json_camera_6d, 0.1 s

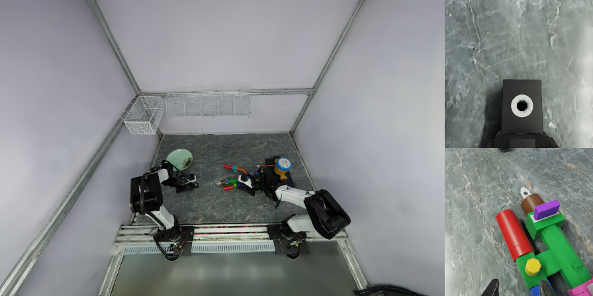R 110 235 855, -82 16 55, 24 -77 59, 29. L -209 255 915, 64 39 66, 18 75 -63, 30. Camera 889, -1 -62 -78
{"right": {"position": [0.110, 0.235, 0.855], "rotation": [-0.517, -0.614, -0.596, 0.244, -0.773, 0.586], "gripper": 0.029}, "left": {"position": [-0.209, 0.255, 0.915], "rotation": [0.742, -0.526, -0.415, 0.183, 0.755, -0.630], "gripper": 0.030}}

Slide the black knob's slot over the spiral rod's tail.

{"right": {"position": [0.110, 0.235, 0.854], "rotation": [-0.516, -0.614, -0.597, 0.243, -0.773, 0.586], "gripper": 0.030}, "left": {"position": [-0.173, 0.243, 0.911], "rotation": [0.738, -0.537, -0.409, 0.216, 0.762, -0.611], "gripper": 0.000}}
